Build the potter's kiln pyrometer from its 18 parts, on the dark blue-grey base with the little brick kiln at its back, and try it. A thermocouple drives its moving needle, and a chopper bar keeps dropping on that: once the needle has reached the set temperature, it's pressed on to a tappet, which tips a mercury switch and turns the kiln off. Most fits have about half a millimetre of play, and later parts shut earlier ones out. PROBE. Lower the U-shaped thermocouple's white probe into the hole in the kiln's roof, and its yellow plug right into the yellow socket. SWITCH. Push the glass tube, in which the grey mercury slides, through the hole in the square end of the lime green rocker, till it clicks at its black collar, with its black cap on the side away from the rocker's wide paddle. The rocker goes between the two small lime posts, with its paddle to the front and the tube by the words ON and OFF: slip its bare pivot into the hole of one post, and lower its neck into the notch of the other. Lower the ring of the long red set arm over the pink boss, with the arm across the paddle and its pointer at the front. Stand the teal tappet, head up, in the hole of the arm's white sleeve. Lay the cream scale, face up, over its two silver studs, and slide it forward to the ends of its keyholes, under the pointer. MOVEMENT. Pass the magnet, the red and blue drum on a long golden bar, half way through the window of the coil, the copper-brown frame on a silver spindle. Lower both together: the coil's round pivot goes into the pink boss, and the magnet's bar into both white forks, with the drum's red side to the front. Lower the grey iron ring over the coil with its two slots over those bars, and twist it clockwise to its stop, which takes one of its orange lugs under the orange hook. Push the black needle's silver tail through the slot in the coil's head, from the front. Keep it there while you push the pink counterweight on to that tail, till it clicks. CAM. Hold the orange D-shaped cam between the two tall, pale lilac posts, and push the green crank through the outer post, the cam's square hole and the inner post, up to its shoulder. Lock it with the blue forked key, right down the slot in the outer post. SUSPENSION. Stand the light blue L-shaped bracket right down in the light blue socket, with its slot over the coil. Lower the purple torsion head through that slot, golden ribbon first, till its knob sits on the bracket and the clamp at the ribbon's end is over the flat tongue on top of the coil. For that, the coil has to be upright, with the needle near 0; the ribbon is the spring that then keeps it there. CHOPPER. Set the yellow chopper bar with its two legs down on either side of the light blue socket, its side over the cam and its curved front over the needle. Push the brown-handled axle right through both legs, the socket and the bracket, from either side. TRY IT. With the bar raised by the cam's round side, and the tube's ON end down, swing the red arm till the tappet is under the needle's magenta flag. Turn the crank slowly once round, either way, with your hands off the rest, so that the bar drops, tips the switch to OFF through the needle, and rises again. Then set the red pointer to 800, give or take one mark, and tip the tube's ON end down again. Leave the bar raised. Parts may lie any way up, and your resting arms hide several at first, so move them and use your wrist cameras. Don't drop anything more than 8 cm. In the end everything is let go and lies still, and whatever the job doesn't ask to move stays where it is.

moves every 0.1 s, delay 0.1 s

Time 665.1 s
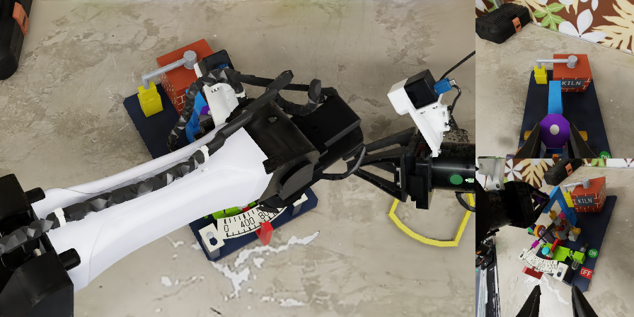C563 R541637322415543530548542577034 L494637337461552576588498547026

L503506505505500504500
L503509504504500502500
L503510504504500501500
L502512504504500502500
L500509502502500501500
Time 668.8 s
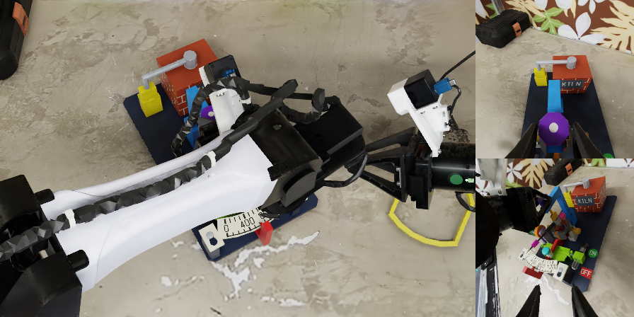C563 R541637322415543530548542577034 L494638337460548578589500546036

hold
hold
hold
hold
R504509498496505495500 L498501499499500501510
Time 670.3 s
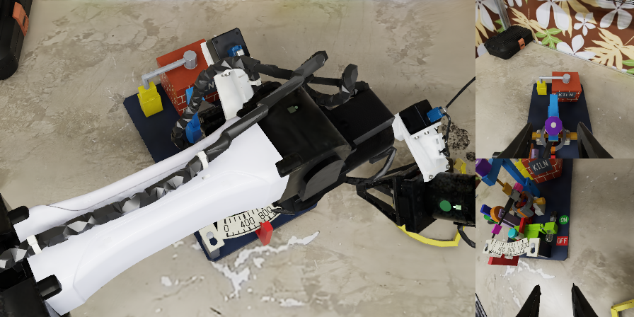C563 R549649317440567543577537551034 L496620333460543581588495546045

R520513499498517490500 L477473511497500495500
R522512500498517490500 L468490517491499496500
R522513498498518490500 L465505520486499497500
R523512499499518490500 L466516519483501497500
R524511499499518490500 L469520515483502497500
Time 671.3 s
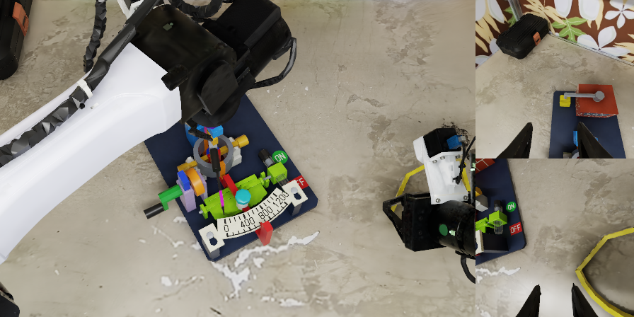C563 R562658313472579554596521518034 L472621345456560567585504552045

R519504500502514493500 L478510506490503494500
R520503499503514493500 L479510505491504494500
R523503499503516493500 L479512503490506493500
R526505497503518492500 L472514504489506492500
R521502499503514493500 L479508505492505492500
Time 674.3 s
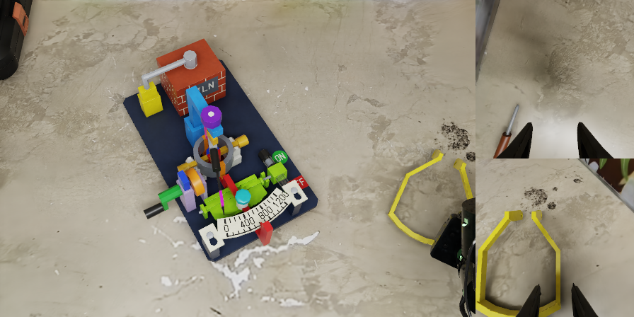C563 R591664308535567566589498454034 L398659330493592539595494531045

L491496493519516496500
L486499485520516496500
L489495493518513498500
L493493494521515501500
L495492490524517503500
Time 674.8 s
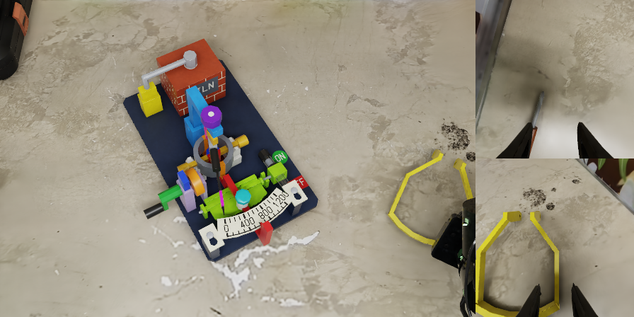C563 R591664308536566566589498454034 L389665319500587549596487523045

L491493481525516503500
L491492480527516506500
L497489485527517509500
L502487489526517510500
L503483500522515509500
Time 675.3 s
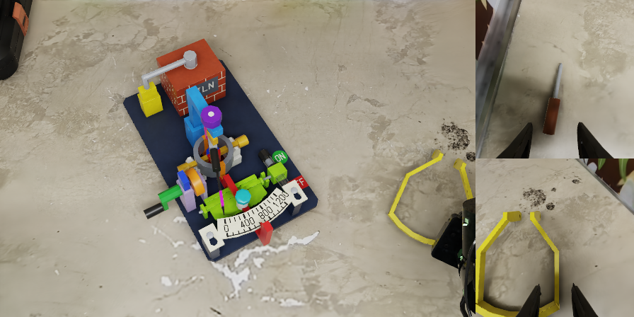C563 R591664308536566566589498454034 L384669306502578562598486515045

L503484503519512508500
L504486502516509507500
L505489498514506505500
L504489499513505504500
L504489501512506504500
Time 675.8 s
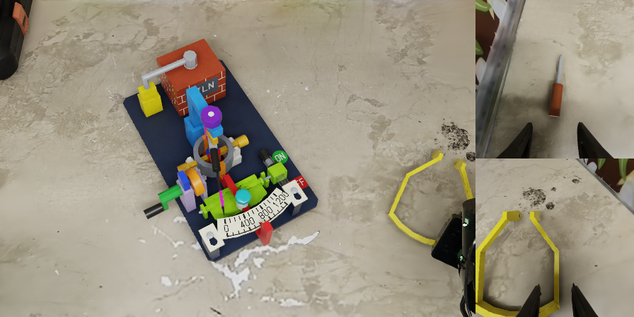C563 R591664308536567565589498454034 L383670300500570571599492508045

L504489501512506504500
L504489501512505504500
L504489501511505503500
L504489503511505503500
L504488505510505503500
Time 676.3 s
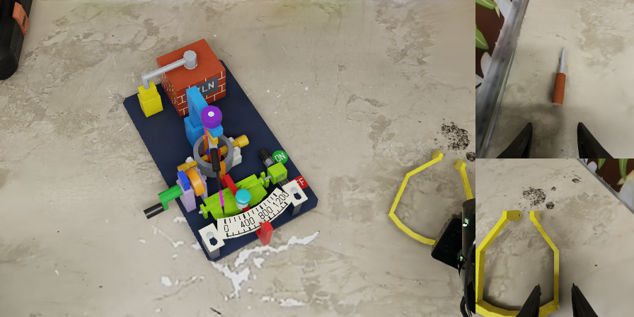C563 R591664308536567565589498454034 L383671297498568573599494508045

L506488507510505502500
L506487508509505502500
L505487508509505502500
L505487508509505501500
L505488508509505501500
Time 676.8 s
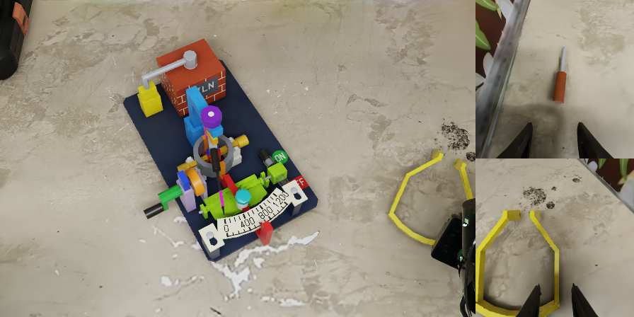C563 R591664308536567565589498454034 L383671296497567574600495508045

L505489507508504501500
L504492506506504500500
L503495504504503500500
L502497503
hold
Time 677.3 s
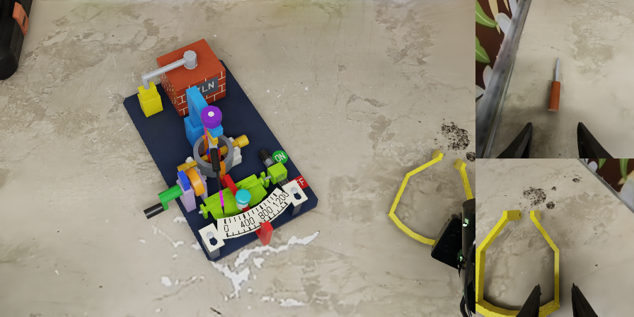C563 R591664308536567565589498454034 L384668298499562579600496503045

hold
hold
hold
R501502511503498501500
R502503521506497502500
R501502521506497502500
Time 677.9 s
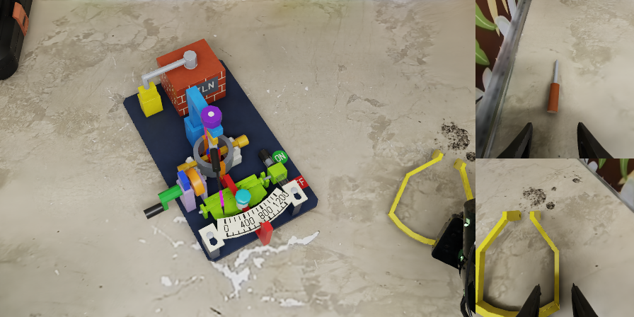C563 R592665309535567566589499453034 L384668299500561579600496503045

R500502523506496501500
R501500523506497500500
R504500523507498500500
R504502517505498500500
R502501512504498500500
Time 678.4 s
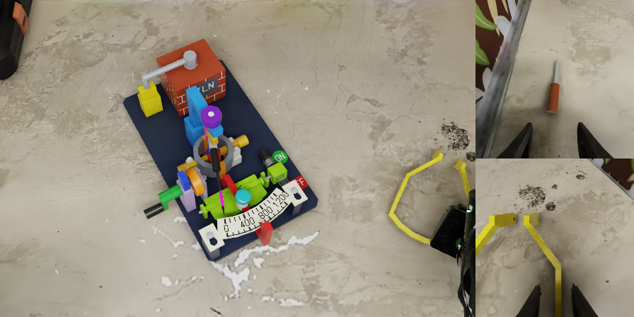C563 R594670313534568565589500454034 L384668299500561579600496503045

R501499510503499500500
R501501508501499500500
R502504506
R502502506501500499500
R502499506
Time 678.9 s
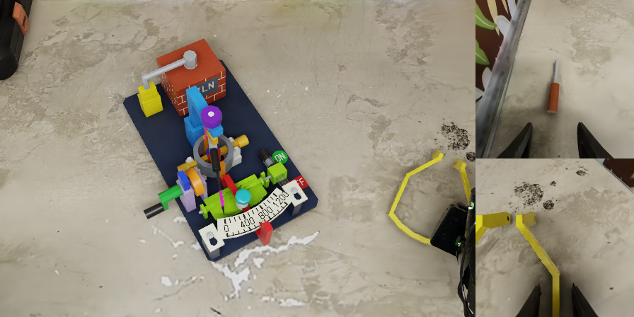C563 R595673314534568565589500454034 L384668299500561579600496503045

R503496505502501498500
R503495504502501498500
R502496504
R502496504
R502496504
R503496504
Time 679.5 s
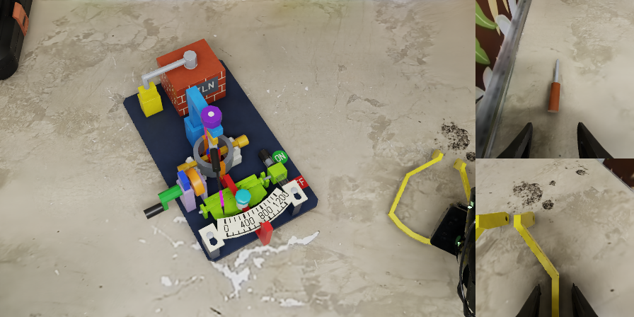C563 R595673315534568565589499454034 L384668298500562579600496503045

R502496504
R501496504
R500497503
R501497503
R501498502
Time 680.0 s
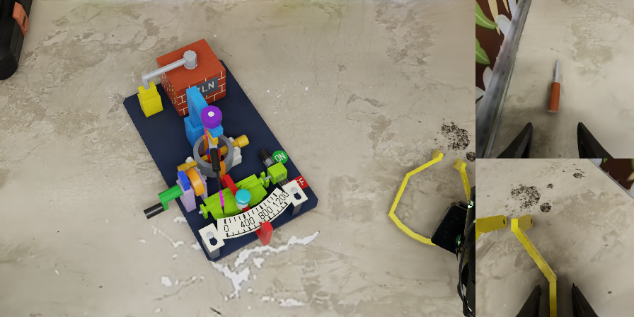C563 R596673315536567565588498453034 L384668298500562579600496503045

R500498502
R499498502
R499498501
hold
hold
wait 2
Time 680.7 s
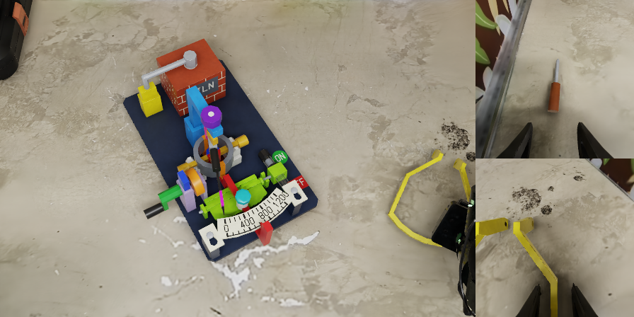C563 R596672316536566565588498453034 L384668298500562579600496503045

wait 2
R500500500500500500466
R500500500500500500466
R500501500500500500486
R500501500500500500495
R500501500500500500495
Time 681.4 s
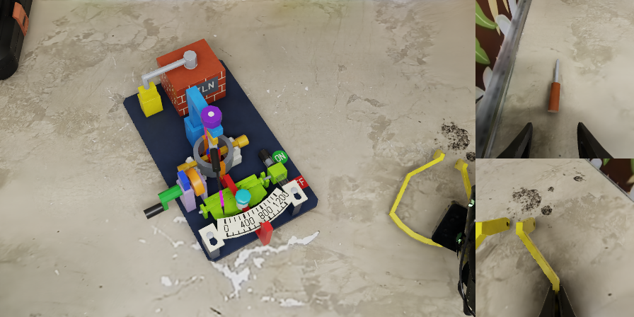C563 R596672316536566565588499453006 L384668298500562579600496503045

R500501500500500500495
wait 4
L495507508500492500495
L491513515499486500495
L492513514499486500500
L492513513500490501500
L490509513501494503500
L494510513502497503500
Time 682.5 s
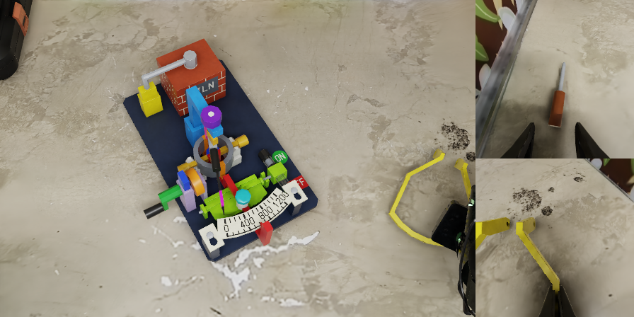C563 R596672316536566566588499453006 L383672303494563577599495512041

L498508511502499503500
L499506508501499503500
L501506506501500502500
L503508505500501501500
L503508504
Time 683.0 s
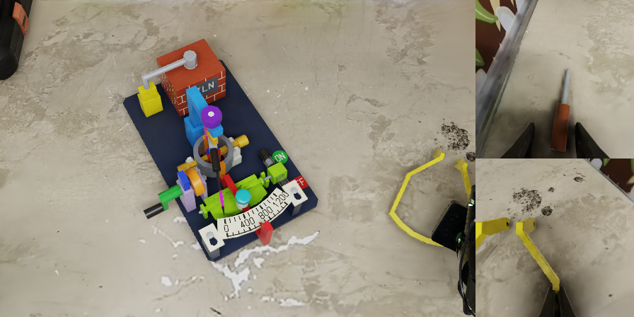C563 R596672316536566566588499453006 L382675307493563578599495513041

L503507503499501500500
L504505500500501501500
L505504498
L505504497
L505504497
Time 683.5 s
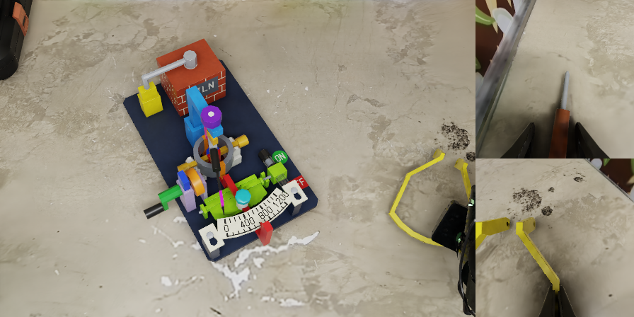C563 R596672316536566566588499453006 L382676309493562578599496511041

L505504497
L505504497
L505504497
L505503497
L504503497
L504503497
L504503498
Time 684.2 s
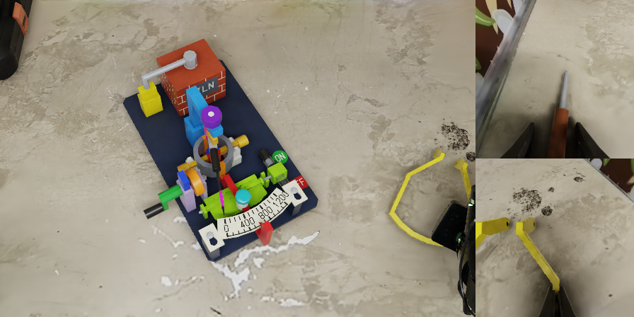C563 R596672316536566566588499453006 L382676309493561579599497511041

L503503498
L502503498
L502503498
L502503498
L502503498
L502502498
L501502499
L501502499
L501502499
L501502499
L501502499
L501502499
L501502499
L501502499
L501502499
L501502499
L501502499500500499460
L501502499500501499460
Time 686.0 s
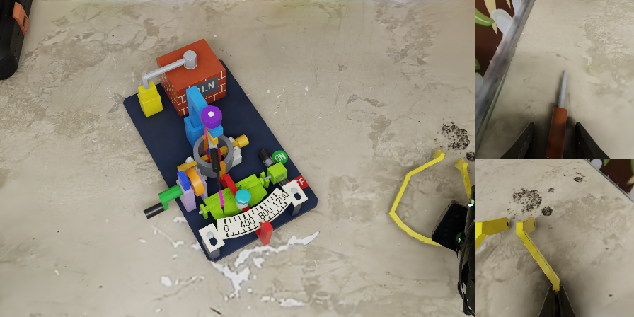C563 R596672316536566566588499453006 L382676309493561579599498511030

L501502499500500499481
L501502499500500499487
L502502500500501499487
L501502499500501499487
L501502499
L502502499
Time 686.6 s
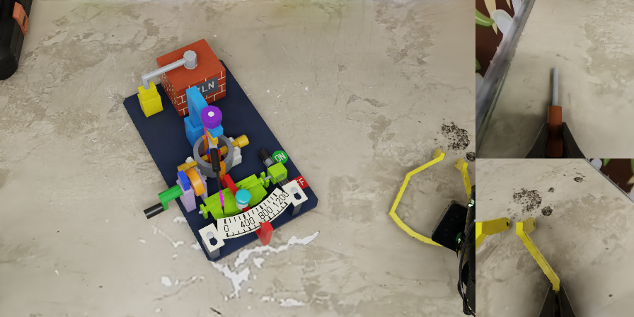C563 R596672316536566566588499453006 L382676309493561579599498511013

L502502500
L502502500
L502502500
L502502500
L502502500
L502502499
R499490497497500500495 L503493499498500496490
R499480495495499500495 L505483498496500494490
R489466505493495501495 L516472510497507495490
R480454519493490501495 L523462524501515500490
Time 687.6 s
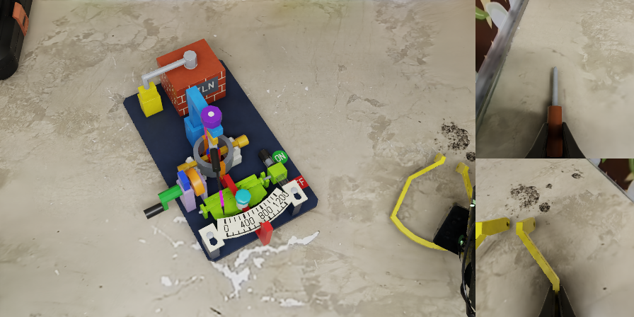C563 R596671314536569563588496453006 L385675307497565576599492510013

R472451530496487501495 L522461536506518504490
R470455531498486502495 L518463538509518506490
R471463527497487502495 L516467537510517507490
R470465526497487502495 L518467538512517507490
R467461529499487502495 L520467539513518507490
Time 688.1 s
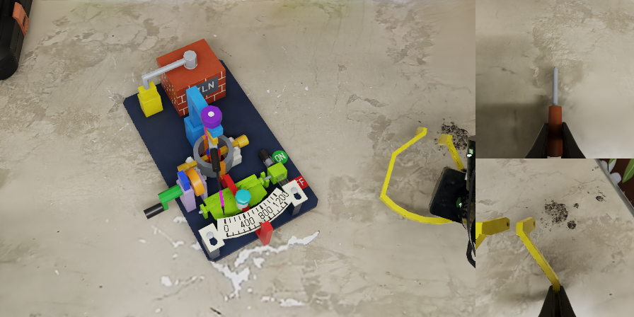C563 R587657322527575561594493466006 L398671314516569571599487490013

R468462528500488502495 L519468538514517507490
R467462527500488502495 L520467537514517506490
R465463526500487502495 L522467538515517506490
R464463525500487502495 L523467538515518505490
R461463524500486502495 L527468537515518504490
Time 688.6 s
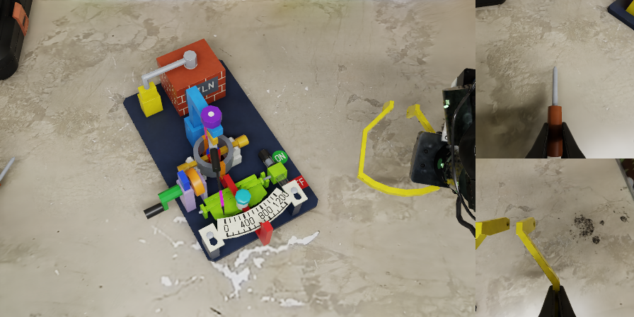C563 R576647331518578559598492481006 L410669322530568567595488470013

R460464523500486503495 L529468536515518504490
R460466521499487503495 L530468534515518504490
R458467519499486503495 L531468533515518503490
R456468517499486502495 L533468532515518502490
R456469516499486502495 L534469531515518501490
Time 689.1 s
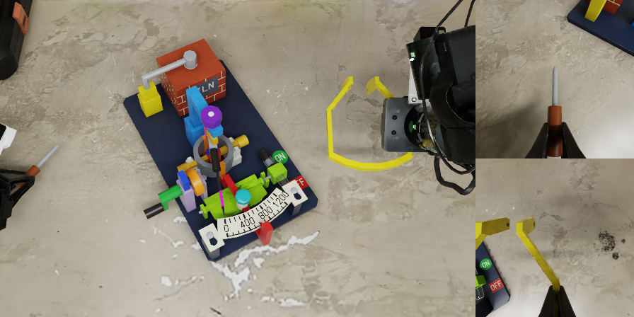C563 R562639338508582557600492498006 L424667328544567560586488450013

R455470514499486502495 L536470529516518501490
R455471512498486503495 L538470528516518500490
R455472509498486503495 L538470527516517500490
R453474506498486503495 L540469526516518499490
R452475504498485502495 L542469525516518498490
